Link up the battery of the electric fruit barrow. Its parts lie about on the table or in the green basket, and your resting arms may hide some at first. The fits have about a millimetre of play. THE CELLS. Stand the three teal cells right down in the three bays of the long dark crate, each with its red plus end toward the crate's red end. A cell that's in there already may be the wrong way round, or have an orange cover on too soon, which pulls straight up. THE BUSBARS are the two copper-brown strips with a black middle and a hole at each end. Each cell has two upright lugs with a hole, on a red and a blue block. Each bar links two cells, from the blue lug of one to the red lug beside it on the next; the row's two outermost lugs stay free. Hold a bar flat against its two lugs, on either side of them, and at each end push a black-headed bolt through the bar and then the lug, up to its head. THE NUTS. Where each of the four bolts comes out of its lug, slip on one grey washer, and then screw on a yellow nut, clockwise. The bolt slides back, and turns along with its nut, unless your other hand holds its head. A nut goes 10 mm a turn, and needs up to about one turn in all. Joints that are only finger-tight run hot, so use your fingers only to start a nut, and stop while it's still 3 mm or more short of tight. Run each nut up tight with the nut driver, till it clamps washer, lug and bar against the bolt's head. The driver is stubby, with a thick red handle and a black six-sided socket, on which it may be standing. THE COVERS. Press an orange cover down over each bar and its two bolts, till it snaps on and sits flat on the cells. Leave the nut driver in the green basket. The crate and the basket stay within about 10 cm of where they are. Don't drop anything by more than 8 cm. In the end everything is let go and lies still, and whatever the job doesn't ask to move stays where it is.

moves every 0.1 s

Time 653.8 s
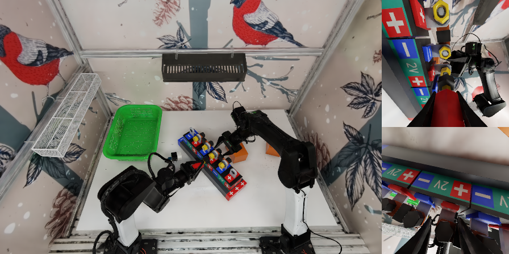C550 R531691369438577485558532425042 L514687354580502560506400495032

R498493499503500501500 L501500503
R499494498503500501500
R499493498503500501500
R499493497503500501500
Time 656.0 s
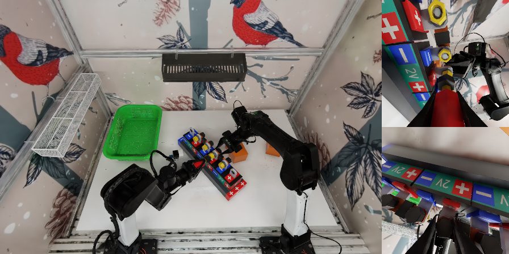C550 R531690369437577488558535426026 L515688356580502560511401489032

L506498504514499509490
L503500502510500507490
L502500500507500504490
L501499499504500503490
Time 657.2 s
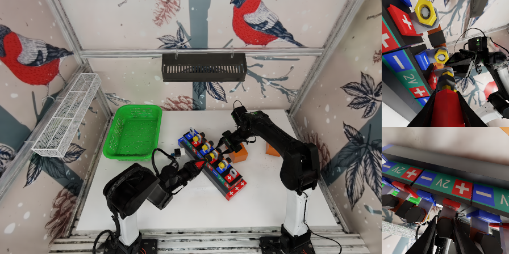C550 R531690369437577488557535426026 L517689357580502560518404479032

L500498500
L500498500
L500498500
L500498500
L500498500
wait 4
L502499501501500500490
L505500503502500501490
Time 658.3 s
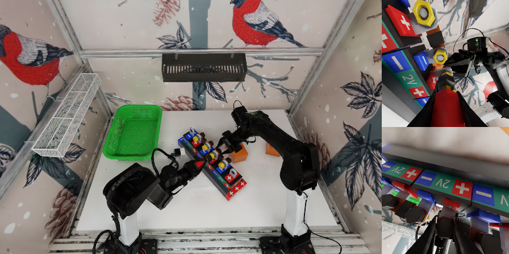C550 R531690369437577488557535426026 L517688357580502560518404479032

L508500506503500502490
L509502507503500503490
L510502508503500503490
L510501507503500503490
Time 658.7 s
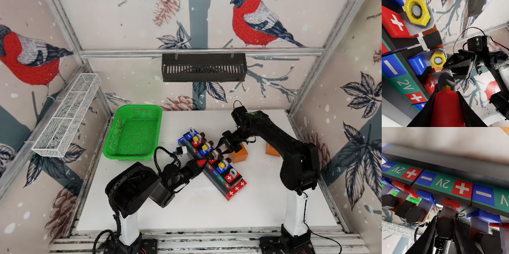C550 R531690369437577488557535426026 L519688359580501560520405476032

L508502506521500516490
L505502505539499529490
L504502505553499540490
L503501504560499545490
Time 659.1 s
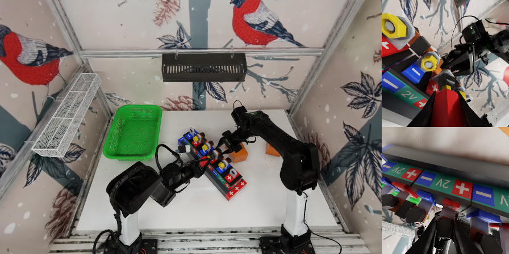C550 R531690369438577488558535426026 L520688359580502560541425448032

L502501504564499548490
L502501504566499550490
L502501504567499550490
L502500504568499551490
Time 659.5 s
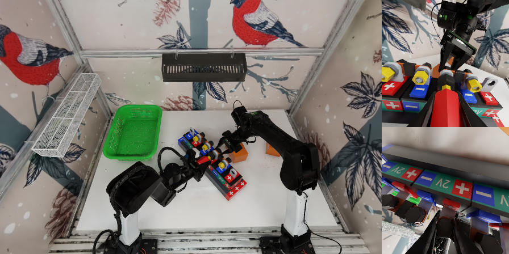C550 R531690369438577488558535426026 L520688360579502561561493421032

L502500505556499542490
L501500506544500533490
L502500506534500525490
L502501506529500521490
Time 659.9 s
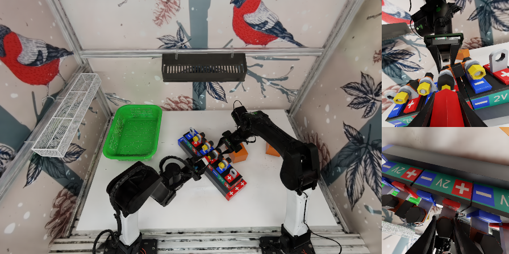C550 R531690369438577488558535426026 L520688360579502561554546429032

L502500505526500520490
L501500505525500519490
L501500504524500518490
L501500504524500518490
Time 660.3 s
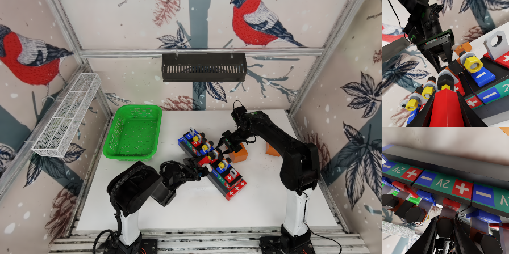C550 R531690369438577488558535426026 L520688360579502561543569442032

L501500504524500518490
L501500504525500518490
L501500503525500519490
L501499503525500519490
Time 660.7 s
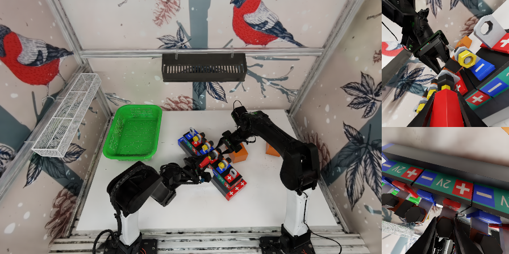C550 R531690369437577488558536427026 L520688360579502561531585458032

L500500503526500520490
L500500503526500520490
L500500502526500520490
L499500502526500520490
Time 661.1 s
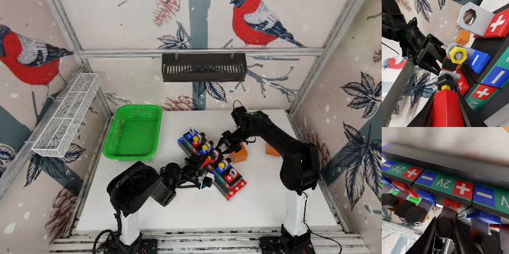C550 R531690369437577488558536427026 L520688360579501561516596478032

L499500501526500520490
L499500501527500521490
L499500501528500522490
L500500500500500500490
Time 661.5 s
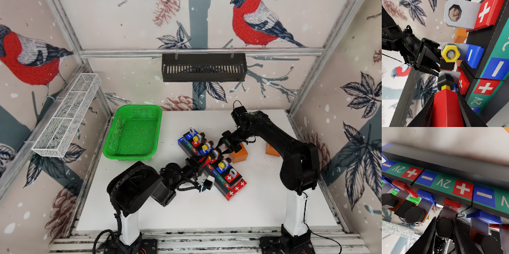C550 R531690369437577488558536427026 L520688360579501561506599490032

L500500500500500500490
hold
hold
hold
R500500500499500500517 L499500501498500498490
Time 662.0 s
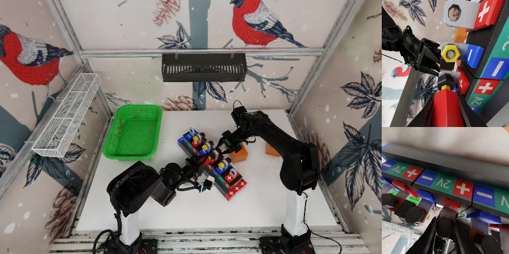C550 R531690369437577488558535427026 L520688360579501561506599491032

R500500500500499500517 L499500501495500496490
R500500500500499501515 L496500498495500496490
R501502498501497500500 L492500496496500497490
R506500500502496500500 L488501492497500498490
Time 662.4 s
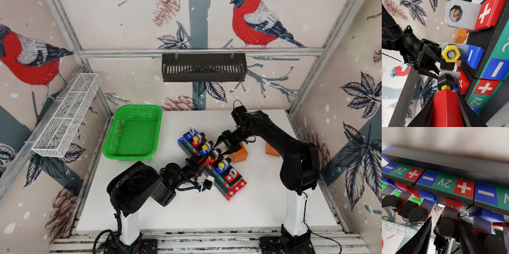C550 R531690370437577489555534424041 L519688360579501561507599489032

R511497502502496500500 L484501489497500498490
R514495503502496500500 L480501486497500498490
R516493504502496500500 L478501484497500498490
R515494508505495500500 L484501487480501485490
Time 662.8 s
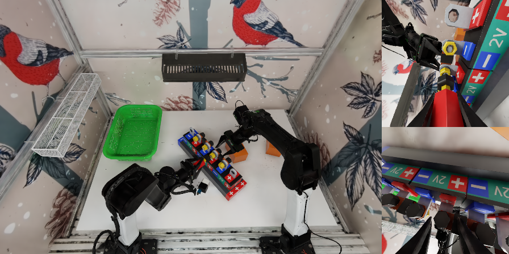C550 R533687368437576485554529421041 L513688356578501563508599488032

R515494513508495500500 L492500491464502473490
R518493513510495500500 L497500494451503462490
R521491513510495500500 L498502495443503457490
R527484506512496499500 L498504495444502459490
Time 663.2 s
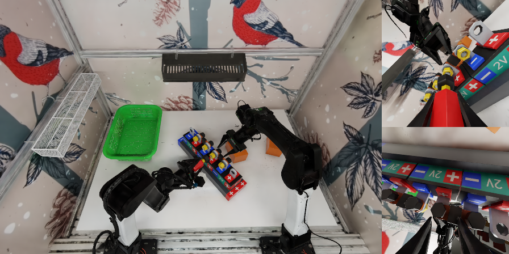C550 R535684366436574481554527420041 L513687355579500562537580453032

R532476501514496499500 L498505495448502462490
R535469495515497499500 L498505495452502465490
R532487490514495499500 L498505495453502466490
R527512488512493498500 L499506495453502466490
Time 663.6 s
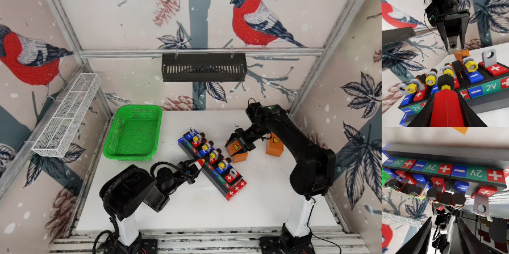C550 R542677360435574483552528420041 L513687355579499562558537427032

R522533490509492497500 L499507495455502468490
R516529503511493498500 L499507495450502464490
R513514515516494499500 L498508495444502461490
R511503521519494500500 L498508495439502457490
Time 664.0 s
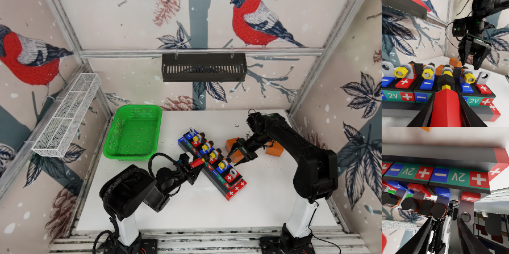C550 R544685354436573477554522419041 L513686355579499562561481423032

R510501520518494499500 L498508495437502456490
R511501519517495499500 L498508495436502455490
R511501519517495499500 L499508495436502454490
R510501517516495499500 L499507495435502454490
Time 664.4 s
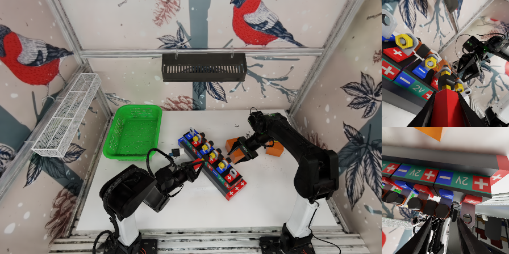C550 R545685357436574481555528421041 L513687355579499562538422451032

R507501512512495498500 L499507494435502454490
R504502506508496498500 L506507484452501467490
R502502503504497499500 L512507475468501480490
L514506471482500490490
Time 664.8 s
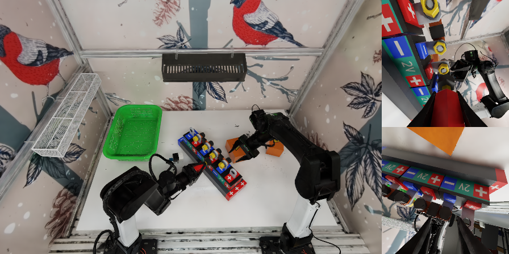C550 R547685359437577485558534426041 L516687350580500560509401488032

L507504482489498495490
L502505488493496498490
L501506490495496500490
L502507488495497501490
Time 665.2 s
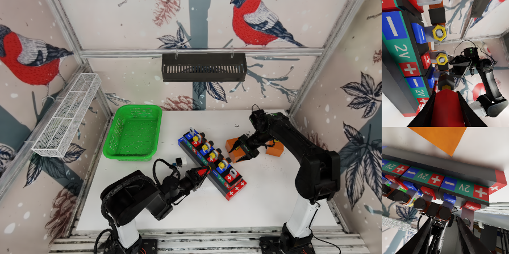C550 R547685359438577486559534427041 L520686345580500560506400492032

L501507489496498501490
L500507491496498501490
L500509491496498501490
L501508490496498501490
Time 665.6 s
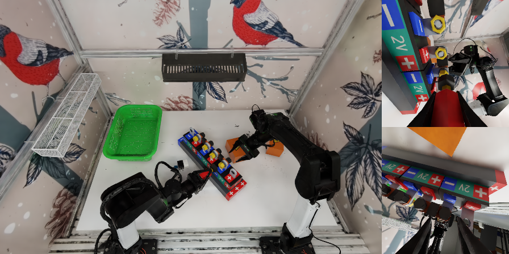C550 R547685359438577486559534427041 L521686343579500561505400493032

L500507491496498501490
L499507493496498501490
L497506496496499501490
L496507497497499502490
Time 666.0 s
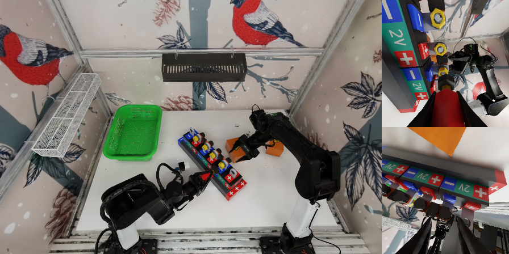C550 R547685359438577485559534427041 L522686341579500561505400493032

L496507497497499502490
L496509497496499502490
L496509497496499502490
L497509496496500502490
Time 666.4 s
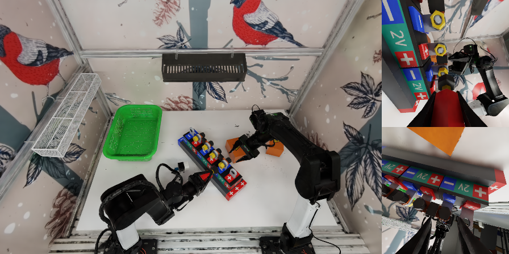C550 R547685359438577485559534426041 L522686341579500562505400493032

L498508497497500502490
L499506499
L500504499
L500502500
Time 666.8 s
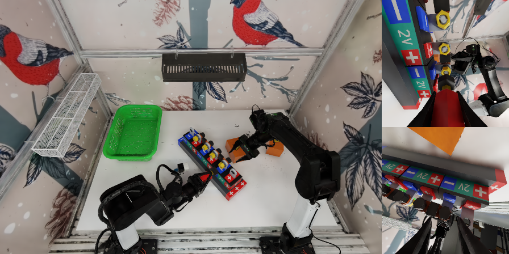C550 R547685359437577485559534426041 L522688340579503562507400496032

hold
hold
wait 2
R495505498 L502500501
R491508496500501499500 L504500502
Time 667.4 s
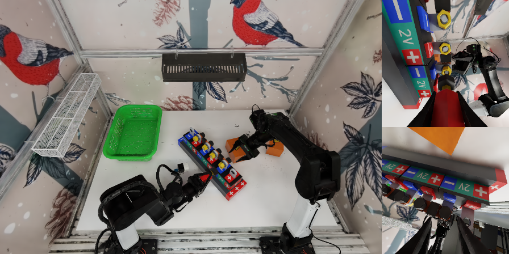C550 R547685359437576486558534426042 L522688340579503562507400496032

R490508496 L504500503
R490510495 L506500504500500499490
R488508495 L507499505
R490507495 L508500505
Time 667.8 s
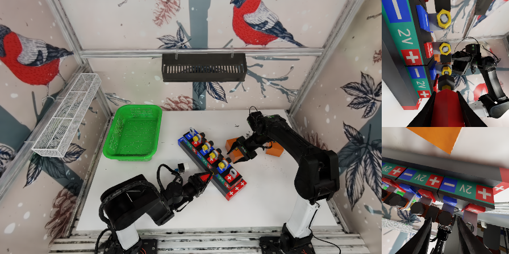C550 R544688359437576485557532424042 L522688341579503562506400496032

R490506495503499500500 L507500504
R491505495503499500500 L505501503
R490505494503499500500 L504501503
R491504495503499500500 L504500503
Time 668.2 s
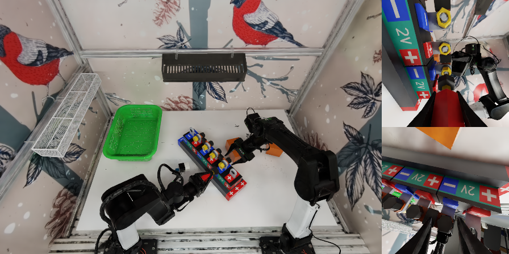C550 R542689358437576485557532424042 L523688341579503562506400496032

R493503496503499500500 L504500503
R495501497503499499500 L503500502
R497500497 L502500501
R497500496
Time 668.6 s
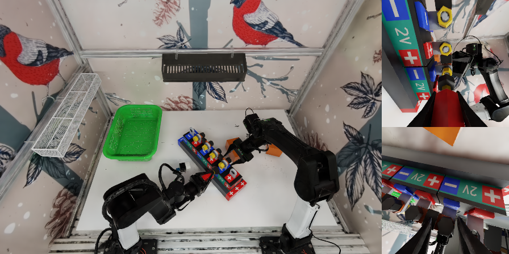C550 R541690358437576486557533424042 L523688342579503562506400496032

R498500496
R498501497
R500502499501499499460
R500503500500500499460
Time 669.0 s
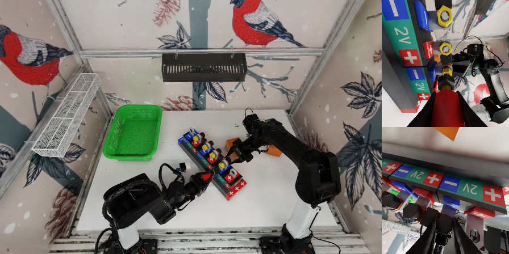C550 R541689357438577487557534425026 L524688342579503562506400496032

R500502500500500500475
R500502500500500500475
R500502500500500500475
hold
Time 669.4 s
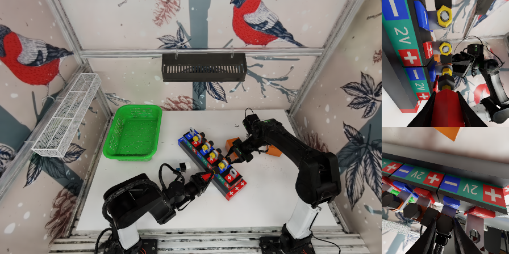C550 R541689357437577487557534425026 L524688342579502562506400496032

hold
R500503500
R500504500
R500504500
R500504500
R500504500
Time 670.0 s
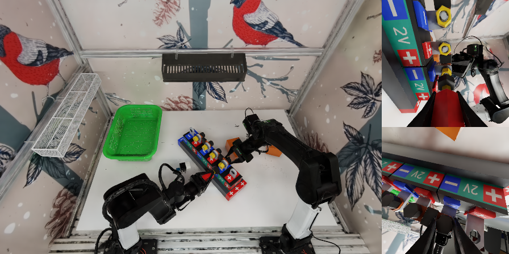C550 R541689357437577487557535426026 L524688342579502562506400496032

R500504500
R500504500
R500503500
R500503500
R500503500
R500503500
R500503500
R500503500 L502500502505500503490
R500503500 L503500504510500507490
R501503500 L505500506515500510490
R501503500 L505499506517500512490
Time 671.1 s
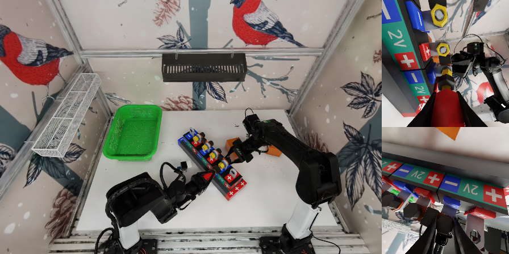C550 R541689357437577487557535425026 L525688343579502562511401489032

R501503500 L504499506518500513490
R501503500 L504499506519500514490
R501503500 L502501505514500511490
R500503500 L501502503509500508490
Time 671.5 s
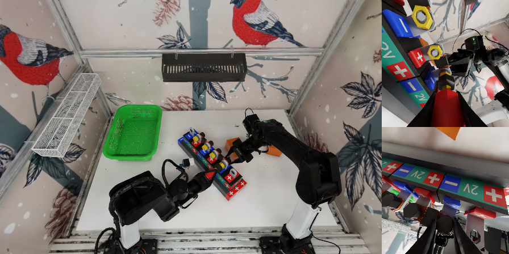C550 R541689357437577487557535425026 L527688344579500562520405475032

R501503500 L499502501505500505490
R501503500 L499502500503500504490
R501503500 L499502501502500503490
R501503500 L499502501502501503490
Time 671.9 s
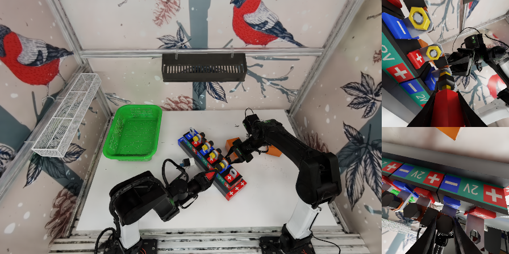C550 R541689357437576487557535425026 L527688344579500562522407472032

R501503500 L499502501
R501503500
R501503500
R501503500
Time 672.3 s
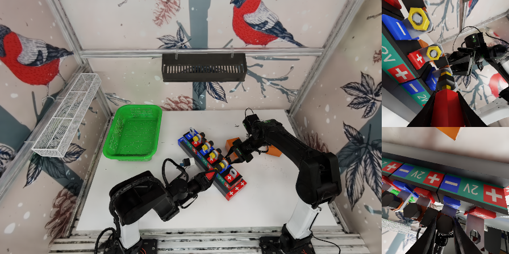C550 R541689357437576487557535425026 L527688344579501561524407471032

R501503500
R501503500
R501503500
R501503500
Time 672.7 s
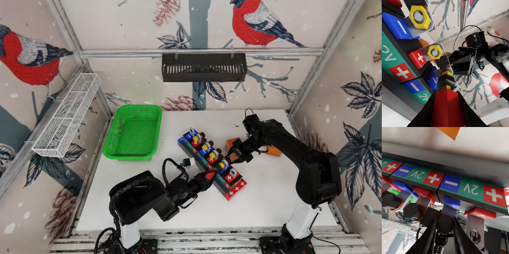C550 R540689357437576487557535425026 L527689344579502561525407471032

R501503500 L499498500
R501503500 L499497500
R501503500 L499497500
R501503500 L499496500
R501503500 L499496500
R501503500 L500497500
R501503500
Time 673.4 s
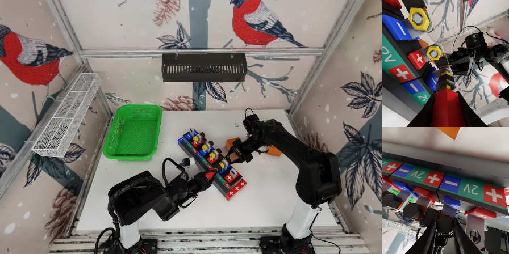C550 R540689357437576487557535425026 L526688344579502561524407471032

R501503500
R501503500
R501503500
R501503500
R501503500 L502499501501500500490
R501503500 L505499503502500501490
R501503500 L508499505503500501490
R501503500 L510500507503500502490
R501503500 L510501508504499503490
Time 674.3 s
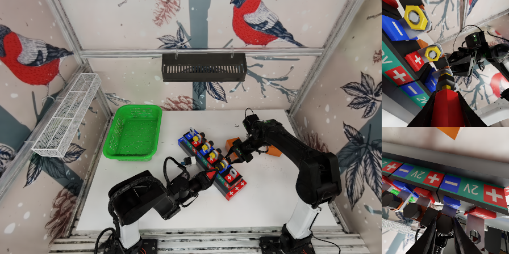C550 R540689357437576487557535425026 L528688345579502561526408470032

R501503500 L510500508505499502490
R501503500 L507500506522499515490
R501503500 L504500505540499528490
R501503500 L503500505554499540490
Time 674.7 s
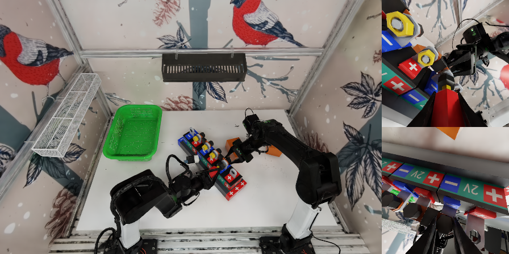C550 R540689357437576487557535425026 L529688347579503561539421453032

R501503500 L504500505562499545490
R501503500 L504500505565499548490
R501503500 L504500504567499549490
R501503500 L503500504568499550490
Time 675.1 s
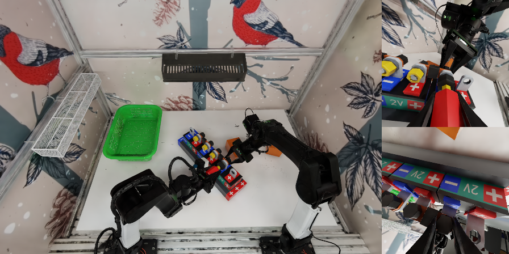C550 R540689357437576487557535425026 L529688347579503561560474424032

R501503500 L503500504568500551490
R501503500 L503499504556500542490
R501503500 L503499504545500533490
R501503500 L503499504535500525490
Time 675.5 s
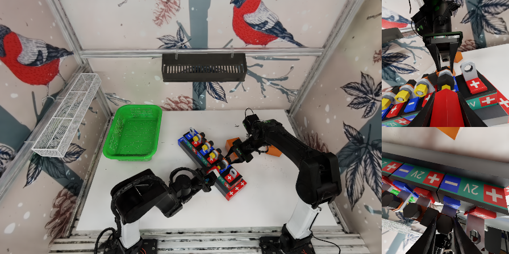C550 R540689357437576487557535425026 L529688347579503562555542428032

R501503500 L503499504530500522490
R501503500 L503499504527500520490
R501503500 L503499503526500519490
R501503500 L503499503525500518490
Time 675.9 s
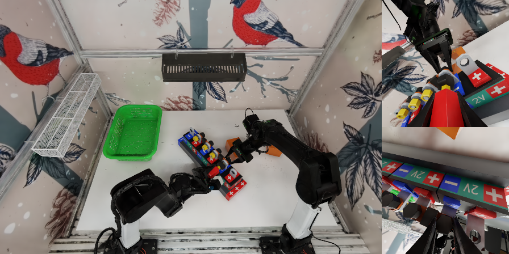C550 R540689357437576487557534425026 L529688348579503562541572445032

R501503500 L502499503525500518490
R501503500 L502499502525500518490
R501503500 L501499502525500518490
R501503500 L502499503525500518490
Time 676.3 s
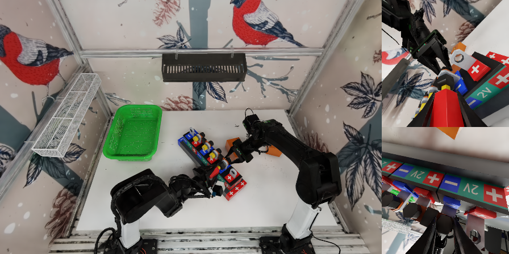C550 R540689357437576487557534425026 L529688348579503562527588462032

R501503500 L502499503525500519490
R501503500 L502499503526500519490
R501503500 L502498503527500520490
R501503500 L503498503529500521490
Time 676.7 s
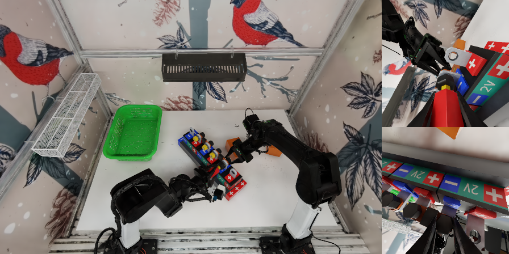C550 R540689357437576487557535425026 L529688348579502562515596477032

R501503500 L500500500500500500490
R501503500 L500500500500500500490
R501503500
R501503501
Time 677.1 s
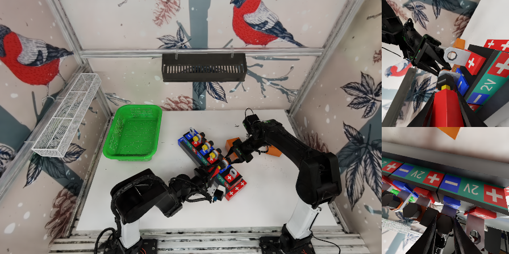C550 R540689357437576487557535426026 L529688348579502562513597479032

R501503500
R501502500499500499517 L500500500498500499490
R500502500500500499517 L500500500496500497490
R500502500500500499516 L496500497496500497490
R498499503 L491500494496500497490
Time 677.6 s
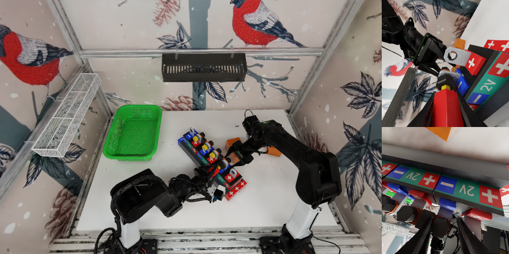C550 R541691356439578486558532425042 L529688348579503562514597478032

R502494506 L486501489497500497490
R507491507 L481501486497500497490
R509489509 L477501483498500497490
R511486508 L474499481498500497490
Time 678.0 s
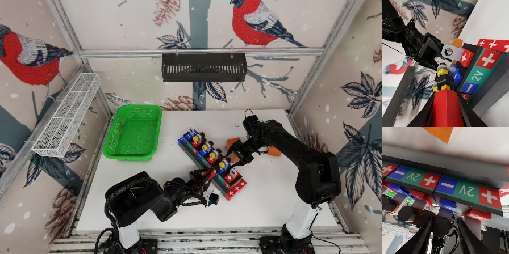C550 R542691357439578486558533426042 L523690343579505562513596476032

R513485508 L476499487492498500490
R513485505 L480500494485497503490
R510483508500499503500 L483506500479495507490
R507481512501499503500 L482523501473494512490
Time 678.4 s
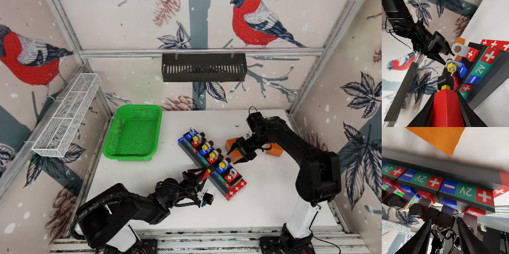C550 R545688359439578488558534426042 L518683341577506563515595473032

R499477522503499505500 L485535502471494514490
R491474528505498507500 L486539502471494515490
R485472533506498508500 L486537501473494514490
R488477522504498507500 L489530500479495510490
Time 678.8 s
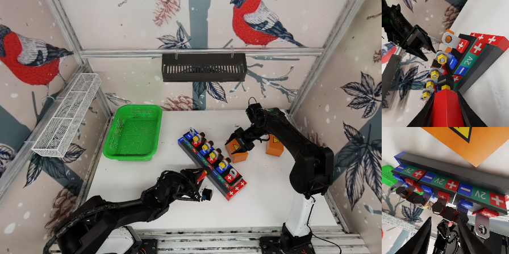C550 R542683370436576493557541429042 L514688342572530563505588453032

R485482522504498508500 L489525499481494509490
R482485524503498510500 L489522499481494508490
R476485533505497512500 L488517501481493508490
R471492533504496513500 L487513502481492507490
